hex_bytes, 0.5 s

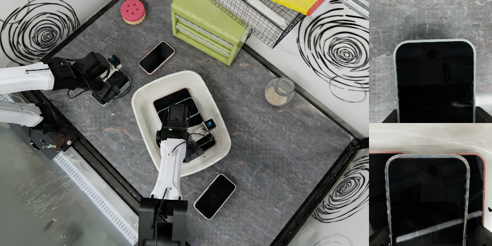R 23 872 149, 30 95 12, 46 -3 -89, 93. L -286 857 356, 23 94 24, 75 -1 -66, 74. Camera 902, 0 97 24, 100 0 0

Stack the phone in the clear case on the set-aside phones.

8018018018008008000118018007FD80080080056F
